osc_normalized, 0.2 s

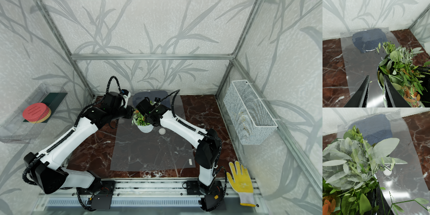R 339 -22 218, 58 3 -81, -13 -98 -13, 6. L 350 112 286, 68 -32 -67, -30 -94 14, 31. Camera -129 -69 883, 64 1 -77, 0 -100 -1

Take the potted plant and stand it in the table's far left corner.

[0.002, 0.001, 0.004, 0.000, 0.000, 0.000, 1.00, 0.000, 0.000, 0.000, 0.000, 0.000, 0.000, 0.37]
